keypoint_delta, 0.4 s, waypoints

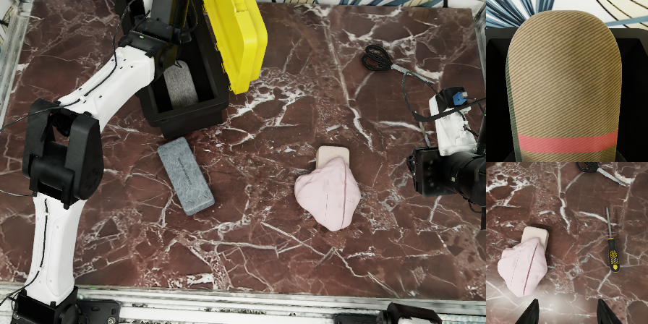R 289 649 236, -6 86 50, 99 0 12, 51. L -183 793 617, -20 58 79, 97 -2 26, 57. Camera 891, -1 94 34, 100 1 0

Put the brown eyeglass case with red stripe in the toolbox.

R500500500495500499504500501 L499527511495529475516528480
